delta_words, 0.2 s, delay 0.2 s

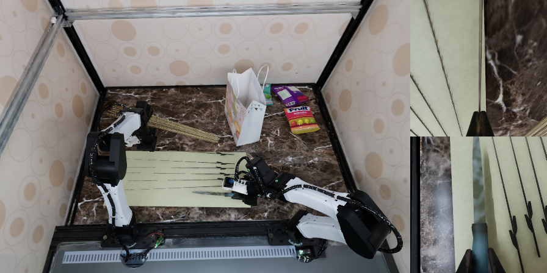R 112 935 320, -60 79 7, 11 0 99, 17. L -228 939 530, 14 99 2, 7 -3 100, 1. Camera 985, 0 85 53, 100 0 0

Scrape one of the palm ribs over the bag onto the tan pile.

R tipaway 0 close 17 L up 70 near 31 tipnear 1 close 1
